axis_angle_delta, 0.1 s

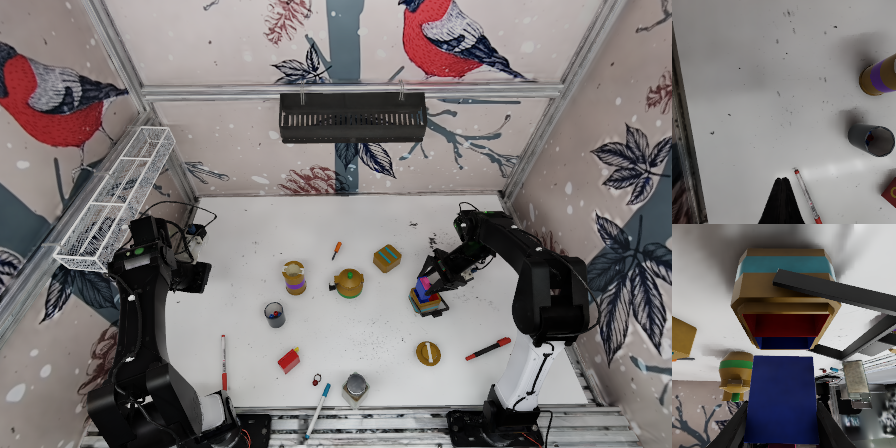R 317 -188 103, -17 63 -76, -97 -25 1, 41. L 289 373 192, 41 -8 -91, -18 -98 0, 0. Camera -119 49 883, 64 0 -77, -1 -100 -1

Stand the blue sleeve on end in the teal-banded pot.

right position: -0.2 0.0 -1.2; rotation: 0.75 -0.66 -0.08 0.7; gripper: 3.1
left position: 0.0 0.0 0.0; rotation: -0.30 0.95 -0.07 0.1
